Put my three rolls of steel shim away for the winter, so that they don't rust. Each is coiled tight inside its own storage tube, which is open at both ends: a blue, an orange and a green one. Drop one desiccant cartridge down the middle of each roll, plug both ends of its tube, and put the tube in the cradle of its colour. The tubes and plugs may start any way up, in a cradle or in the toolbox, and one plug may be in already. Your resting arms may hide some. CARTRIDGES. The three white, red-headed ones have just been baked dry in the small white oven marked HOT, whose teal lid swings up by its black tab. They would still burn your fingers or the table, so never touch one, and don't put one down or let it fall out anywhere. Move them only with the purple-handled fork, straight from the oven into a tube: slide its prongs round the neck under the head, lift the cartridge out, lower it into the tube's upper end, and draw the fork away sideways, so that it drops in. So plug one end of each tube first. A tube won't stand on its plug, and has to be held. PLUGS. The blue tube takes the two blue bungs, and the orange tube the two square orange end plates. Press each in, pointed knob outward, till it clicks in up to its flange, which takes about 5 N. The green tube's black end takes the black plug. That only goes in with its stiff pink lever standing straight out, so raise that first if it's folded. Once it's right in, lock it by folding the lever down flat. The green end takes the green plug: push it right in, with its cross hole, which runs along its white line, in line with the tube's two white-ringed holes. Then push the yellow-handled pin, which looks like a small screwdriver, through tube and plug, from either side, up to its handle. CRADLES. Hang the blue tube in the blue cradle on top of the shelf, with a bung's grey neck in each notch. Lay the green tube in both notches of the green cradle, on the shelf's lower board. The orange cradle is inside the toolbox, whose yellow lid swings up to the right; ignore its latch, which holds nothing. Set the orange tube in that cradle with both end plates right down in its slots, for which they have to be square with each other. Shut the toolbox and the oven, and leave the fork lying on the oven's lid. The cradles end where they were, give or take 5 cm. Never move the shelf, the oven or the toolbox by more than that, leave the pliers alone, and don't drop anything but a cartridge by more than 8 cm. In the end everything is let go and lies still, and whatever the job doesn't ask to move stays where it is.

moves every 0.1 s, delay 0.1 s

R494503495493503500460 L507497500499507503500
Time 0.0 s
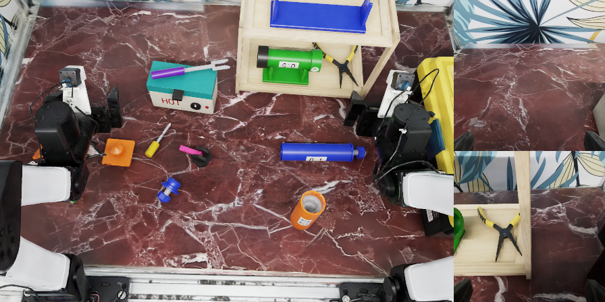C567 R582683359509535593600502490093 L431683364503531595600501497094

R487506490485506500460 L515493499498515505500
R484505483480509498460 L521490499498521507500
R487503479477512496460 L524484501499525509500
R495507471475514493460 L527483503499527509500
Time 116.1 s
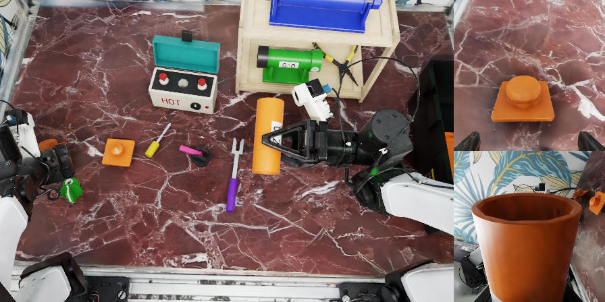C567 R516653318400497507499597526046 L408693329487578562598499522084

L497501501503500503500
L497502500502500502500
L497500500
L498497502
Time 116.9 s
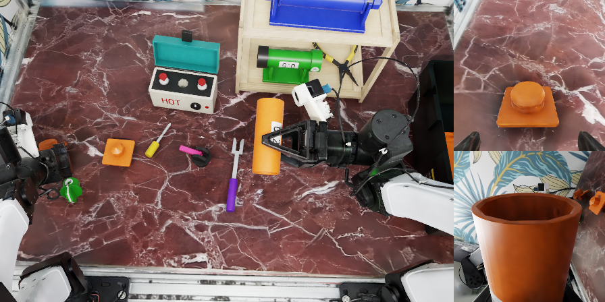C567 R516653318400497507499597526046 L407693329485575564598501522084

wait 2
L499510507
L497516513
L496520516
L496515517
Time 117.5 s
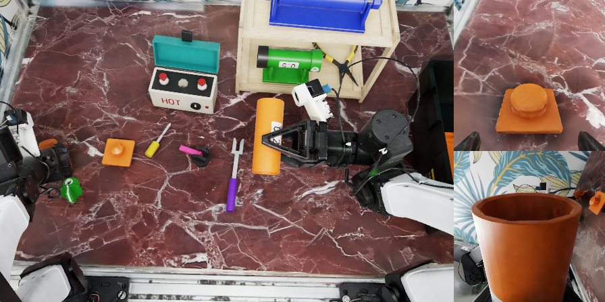C567 R516653318400497507499597526046 L406697331485576563597501523084

L497506514503500500500
L497501515504500501500
L497503513
L498505512
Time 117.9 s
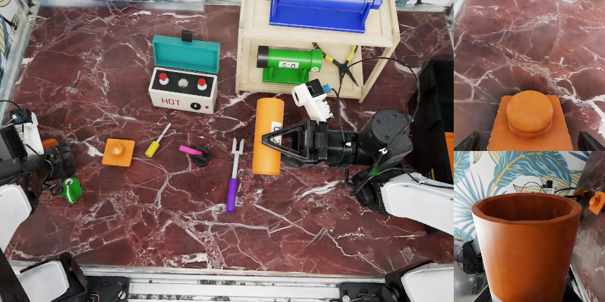C567 R516653318400497507499597526046 L406701334485577562597501522084

L499505511
L499503510
L499503511
L499504511
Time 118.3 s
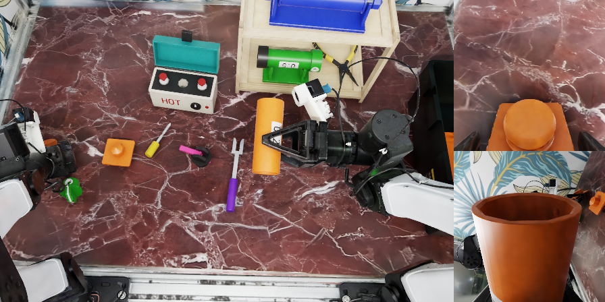C567 R516653318400497507499597526046 L405703336485577563598501522084

L499503509
L499500508
L499497507
L500497506
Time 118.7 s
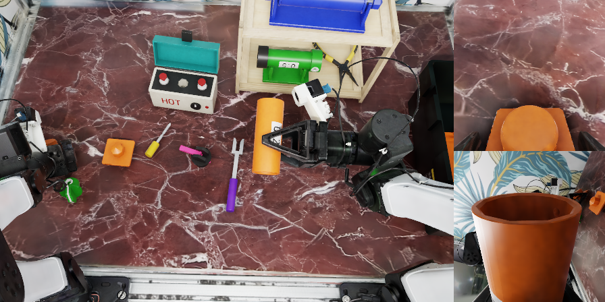C567 R516653318400497507499597526046 L405705337485576563598501522084

L500498505
L500498505
L500498505
L500497504501500499460
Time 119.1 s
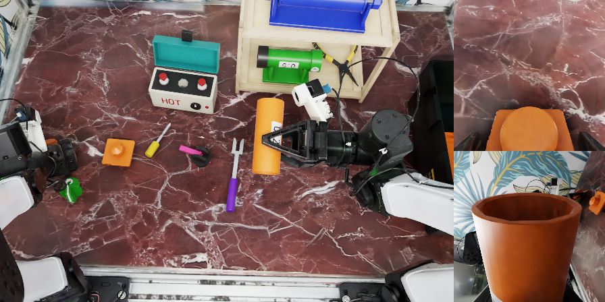C567 R516653318400497507499597526046 L405705337485576563598501522084

L499497504501500499460
L500498502501500500460
L500499501500500500460
L500499501500500500460
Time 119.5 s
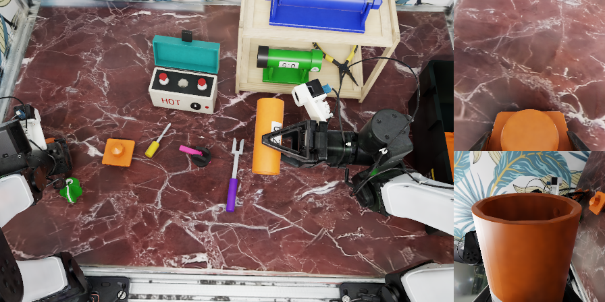C567 R516653318400497507499597526046 L405704338485576563597501523062

L500499501500500500460
hold
hold
hold
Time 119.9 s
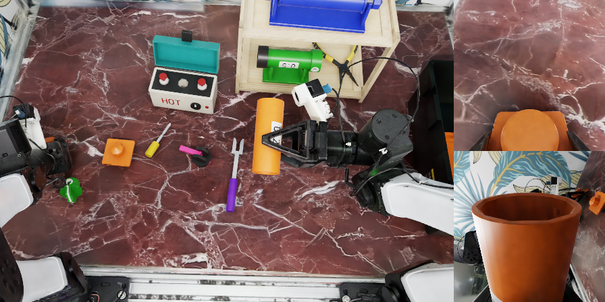C567 R516653318400497507499597526046 L405704338485576563597501523062

hold
R502500503497500499490 L500495499
R505500506495501499490 L500489499
R505499505495501499490 L500482499
R503498504497500500490 L501476500
R503497503 L510472502502502497490
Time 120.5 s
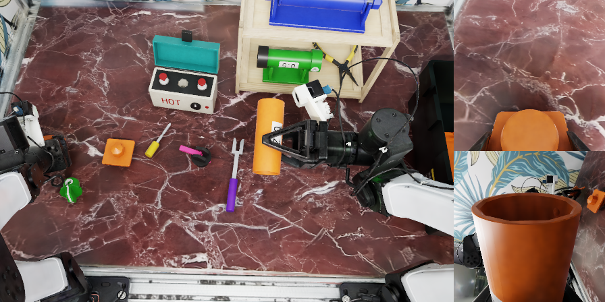C567 R516654318400498507500597523046 L405701339485576563597501523062

R502497503 L519471503503503493490
R502497504 L532478505504505489490
R502497504 L541485507505507485490
R502497503 L542492506504507484490
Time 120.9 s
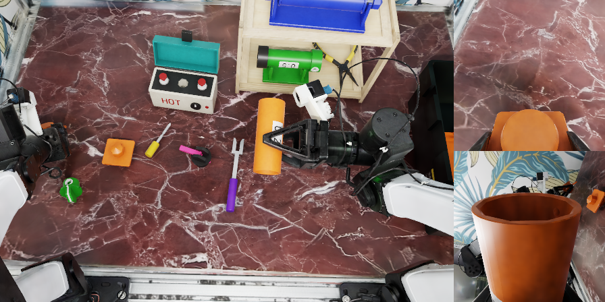C567 R517654318400498508500598522046 L410692341491573568598495519062

R500497502 L542492505504507483490
R499497501 L544489506505507483490
R499498501 L541488506505506484490
L543488504505507483490
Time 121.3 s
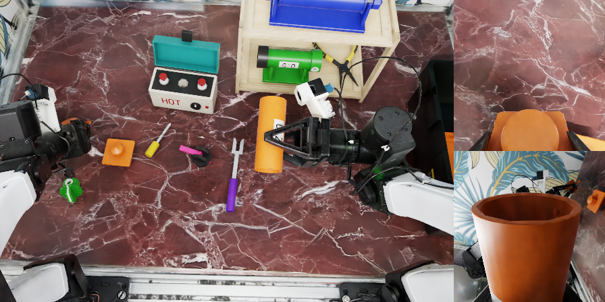C567 R517653319400498508499598521046 L424690343507572569597480511062

L543487503505507483490
L541486503505508484490
L543486501505508483490
L544487499504509483490
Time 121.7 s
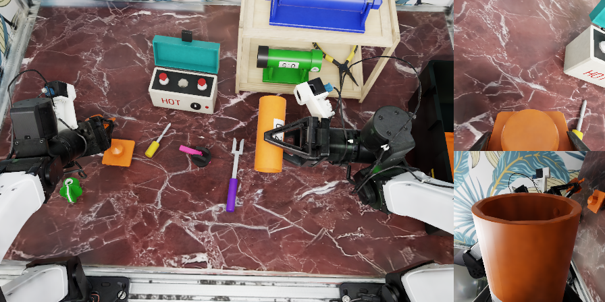C567 R517653319400498508499598521046 L437688344524568569594465503062

L541487497503509484490
L542488494502510483490
L543488491502510483490
L541489491502510484490
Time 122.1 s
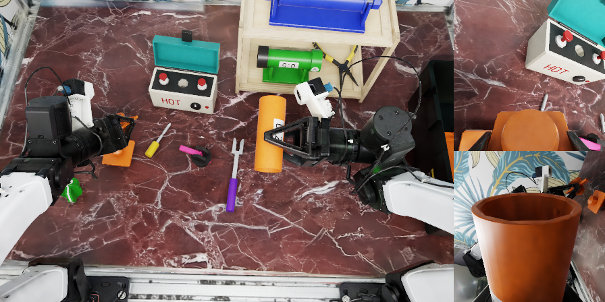C567 R517653319400498508499598522046 L449685343540563566587451495062

L541489488501510484490
L541489485499511484490
L538490485499511485490
L539490482499512485490
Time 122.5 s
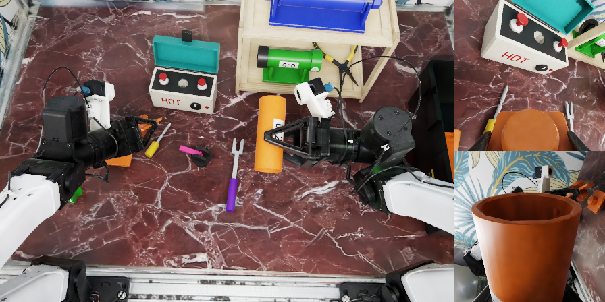C567 R517653319400498508499598522046 L462682339555558560578439487062

L540490480498512484490
L536491480498512486490
L536490478497512486490
L537489477497513486490
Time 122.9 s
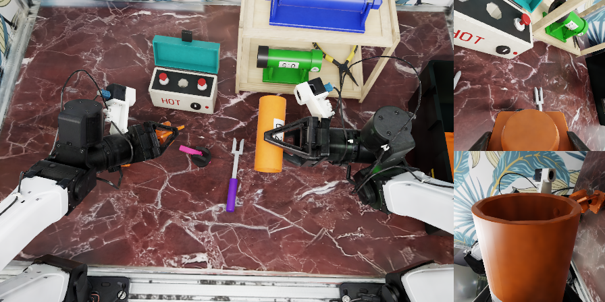C567 R517653319400498508499598522046 L474679334569552551568429481062

L534491477497512487490
L533492474496513487490
L533492472495514486490
L530493474495513488490
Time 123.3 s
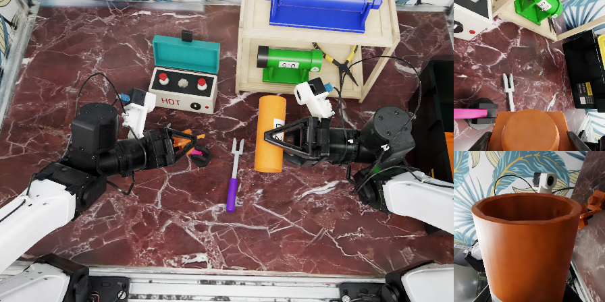C567 R517653319400498508499598522046 L485676327580545540556421477062

L530493471495514488490
L530492469495515488490
L527493471495514489490
L527492469495515489490
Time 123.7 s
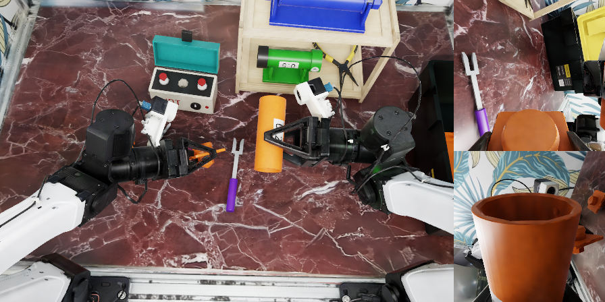C567 R517653319400498508499598522046 L495674319589538526544414475062

L527491467495515489490
L524492468496514489490
L524490466496515489490
L524488466496515489490
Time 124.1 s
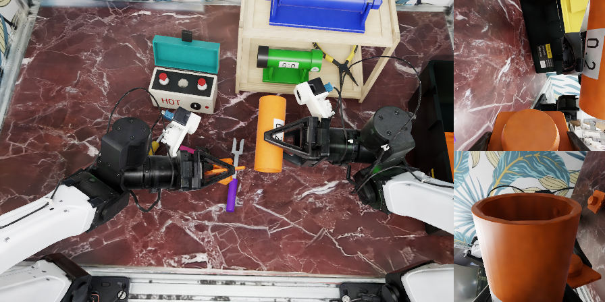C567 R517653319400498508499598522046 L503671310595531510533409475062

L522488467496515489490
L521486469497513489490
L519486473498512489490
L517485475499510489490
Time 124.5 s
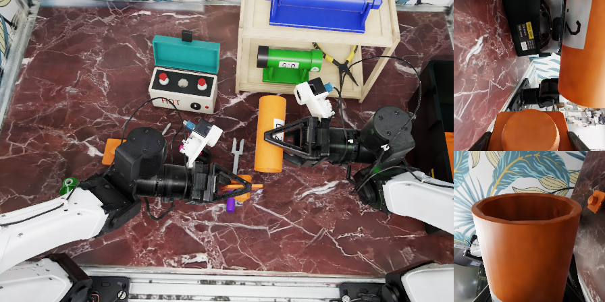C567 R517653319400498508499598522046 L511668301597523496521405476062

L514486479499509490490
L509488483500507492490
L507489490501505493490
L506489495501504493490
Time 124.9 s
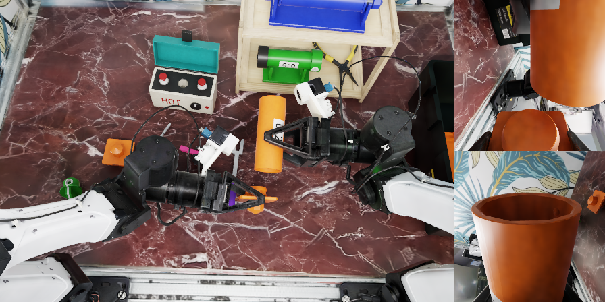C567 R517653319400498508499598522046 L516664295598515487512403478062

L506489498501503494490
L506488499502503494490
L506484500503503493490
L506483501503503493490
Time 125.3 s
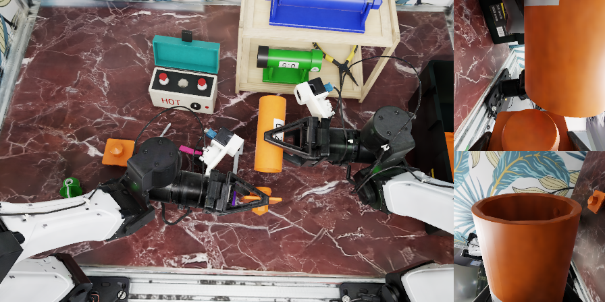C567 R517653319400498508499598522046 L518664295598512486509403479062

L506485500503503494490
L504488499503503495490
L502491498503502496490
L501493498503502496490
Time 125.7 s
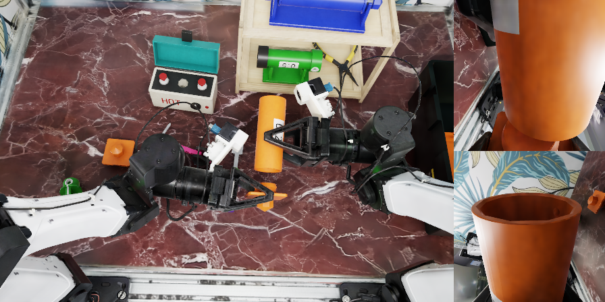C567 R517653319400498508499598522046 L520661295598509485506402479062

L500494498503502497490
L500494498503502497490
L500494498503502497490
L500495498502501497490
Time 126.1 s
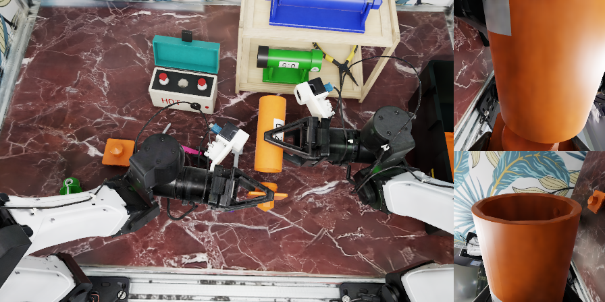C567 R517653319400498508499598522046 L520661295598508484505402479062

L500496499
hold
hold
L499502499
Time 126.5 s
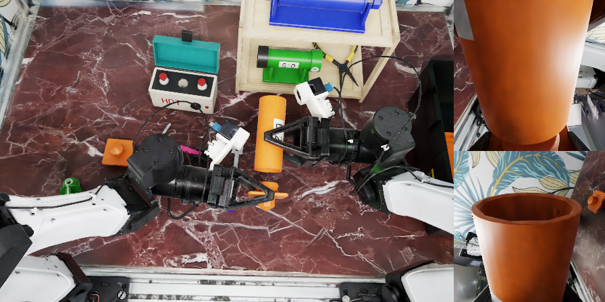C567 R517653319400498508499598522046 L520659295598506483502403477062

L499503500
L499503499
L499503499
L499503499
L499503499
L499503499
L499503500
L500502500
hold
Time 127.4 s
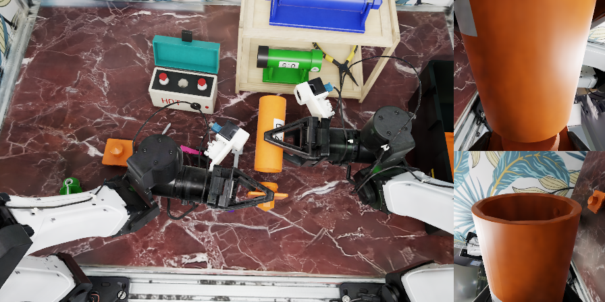C567 R517653319400498508499598522046 L520659295598506483502403477062

hold
R501500498 L501500502501500501490
R502500496 L502500503501499501490
R502500495 L503499503
R503500494 L503498504
R503500492 L504497505
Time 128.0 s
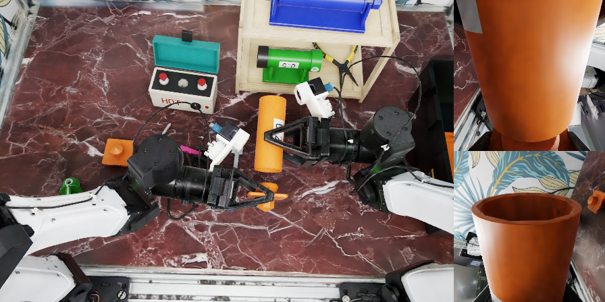C567 R517653319400498508499598522046 L520659295598506483502403478062

R503500491 L504496506
R504501491 L505495506
R503502492 L505494507
R503503492 L505493507
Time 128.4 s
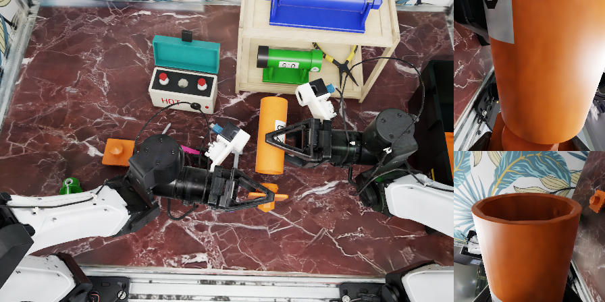C567 R518652317400497508499597523046 L520660295598507483503402478062

R503503493 L505493506
R503503493 L504493506
R503503493 L504493506
R502503494 L504494506
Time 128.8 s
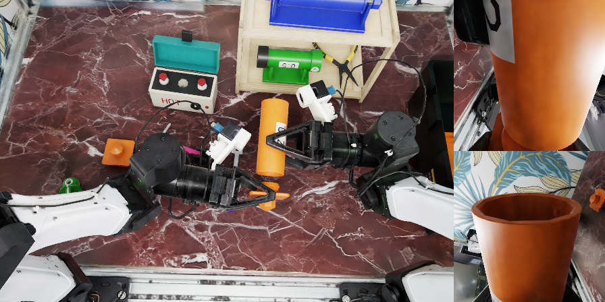C567 R518652317400497508499597523046 L520660295598507483503402478062

R502503495 L504494506
R502503495 L503495505
R502503495 L502498503
R502502496
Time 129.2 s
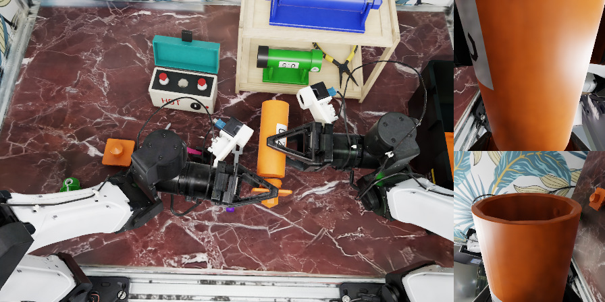C567 R518653316400497508499597523046 L521658296598506483502403477062

R501501498
hold
hold
hold
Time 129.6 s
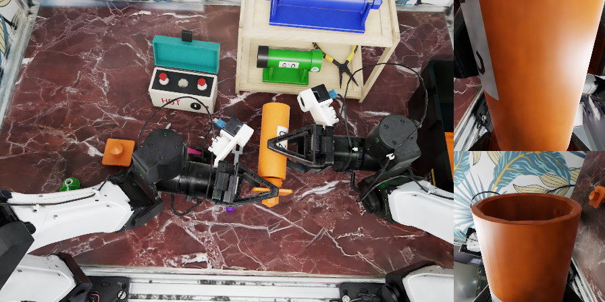C567 R518653315400498508499598522046 L521658296598507483503403476062

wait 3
R499500503 L500499500
R498500506
R498500507
R497500508 L501497501
R497498509 L503496502
R497496508 L503497502
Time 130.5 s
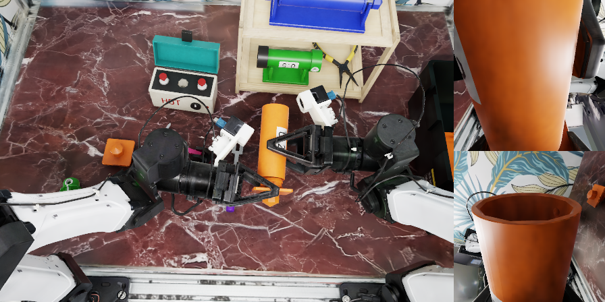C567 R518654315400498508500598520046 L522658297598507483503403476062

R497495507 L502498502
R498495505 L501499501
R499496503 L501499501
R499496503 L501499502
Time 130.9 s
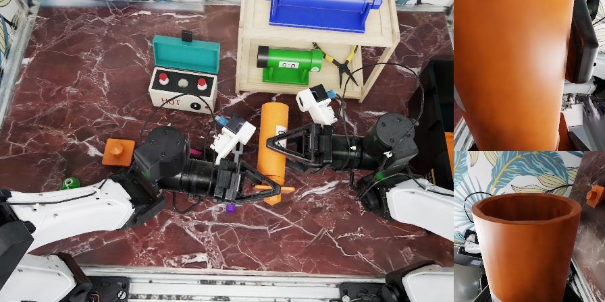C567 R518654316400498508500598520046 L522657297598507483503403476062

R499496502 L502499502
R499496501 L502498502
R499496500 L501498502
R499496500 L501498502
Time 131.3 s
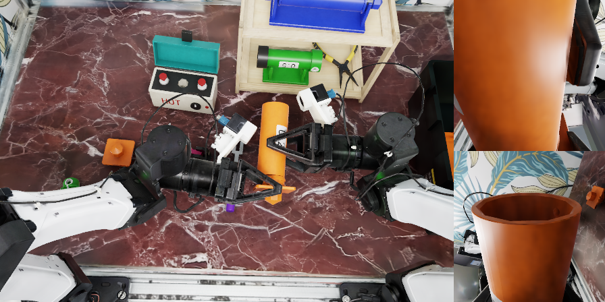C567 R518654316400498508500598520046 L523657297598507483503403476062

R499496500 L501498502
R500496500 L500499501
R499496500 L500498501
R500496500 L500499501
R499496500
R500496500 L500498501
R500496500
R500497500
R500498500
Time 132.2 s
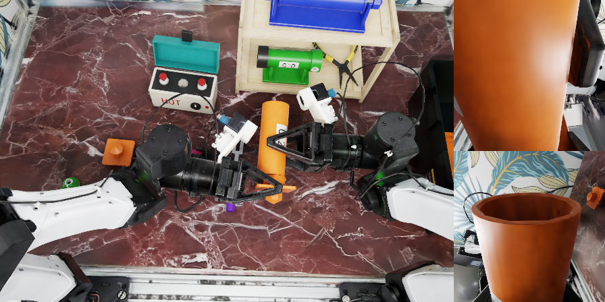C567 R518654317400498508500598521046 L523657297598507483503403476062

hold
hold
hold
hold
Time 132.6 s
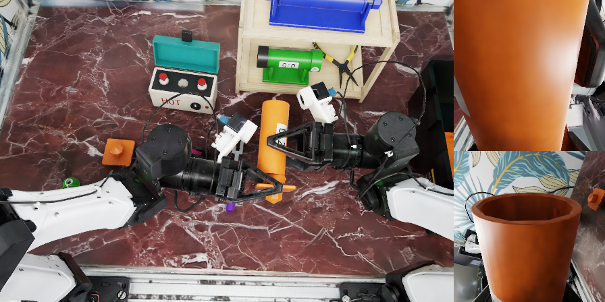C567 R518653317400498508499598522046 L523657297598507483503403476062

hold
R499500501 L498501499
R498500503 L497503498
R499501502 L496505498
R500502501 L496507497499499500490
R500504501 L496508496
R500505500 L496508497
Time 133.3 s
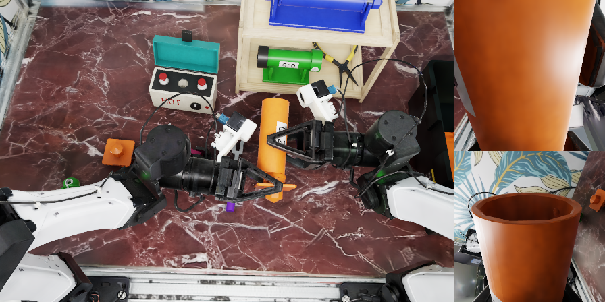C567 R518652317400497508499597523046 L523657298599506484502403475062

R501505499 L497507497
R501505499 L497507497
R501505498 L498504498
R501505498 L499500498
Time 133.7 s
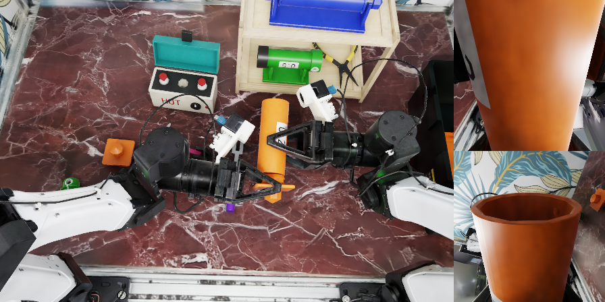C567 R518652317400497507499597523046 L522657298599506485502403476062

R502505498498501499490 L499499498
R502505497497501499490 L498499497
R502506497497502499490 L497501496
R502508497496502499490 L497502496
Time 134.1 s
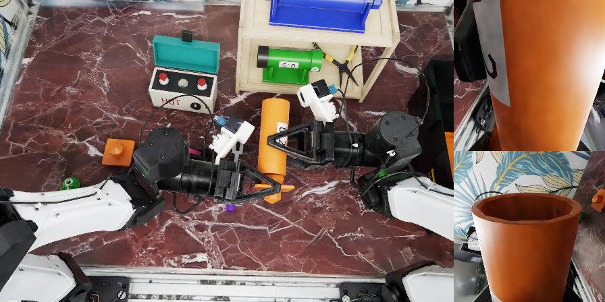C567 R518651316400496507498597525046 L522658298599506485503403477062

R502510498495502498490 L497503496
R502512498495501498490 L498502498
R501512499495501498490 L500501499
R501512500495501498490 L501501500
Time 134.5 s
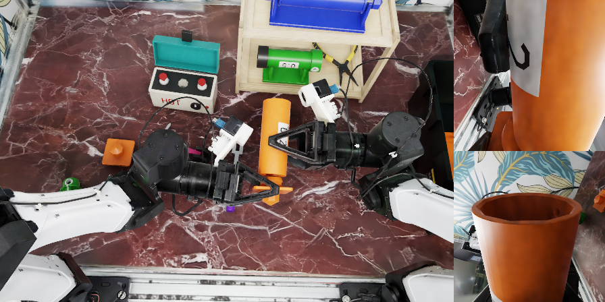C567 R518650315400496507498597526046 L522659297599507485503403477062

R500511501495501498490 L502502501
R499508503496501499490 L503503502
R499507503497501499490 L503501502
R499506504497501499490 L504499503
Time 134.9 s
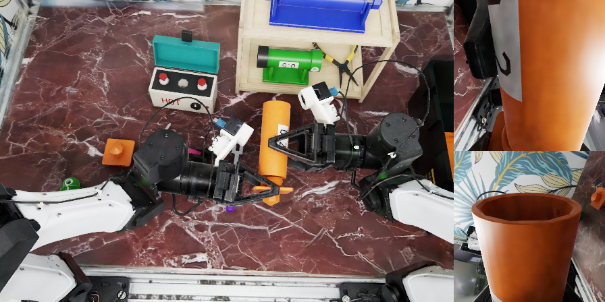C567 R518652315400497507499597524046 L522659297599507485503403477062

R499505504 L503496503
R499504505 L503495503
R499504504 L503494502
R499504503 L502493502
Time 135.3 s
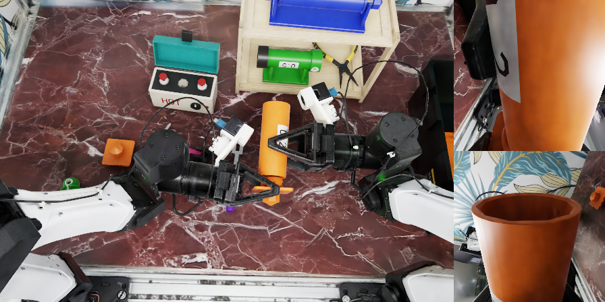C567 R518652315400498507499597523046 L522659297599507485503403477062

R499503502 L501492501
R500503502 L500492500
R500503501 L500494500
R500503501 L501496500
R500503500 L501496501
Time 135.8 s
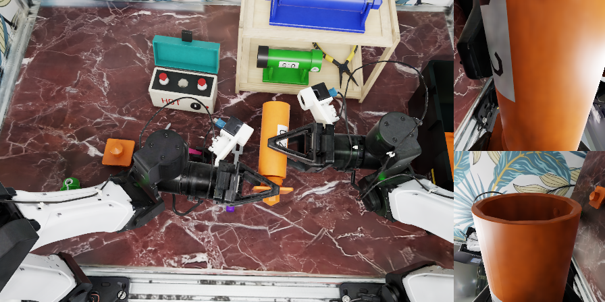C567 R518653315400498507499597522046 L522659297599507485503403477062

R500503500 L502496501
R500503500 L502496501
R500502499 L502496501
L502496501
L502496501
L502496501
L501497501
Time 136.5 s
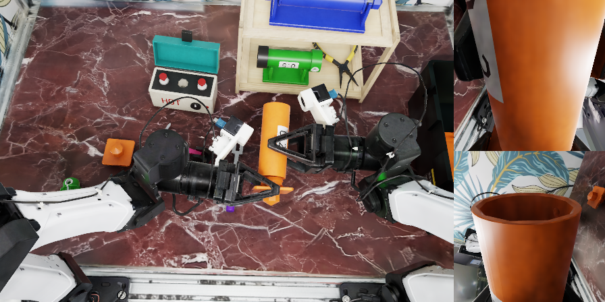C567 R519654316400498508500598521046 L522659297599507485503403477062

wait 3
R499499503 L500501499
R498498506 L499501498
R497498507 L499500499500501500490
R497498508 L500500499
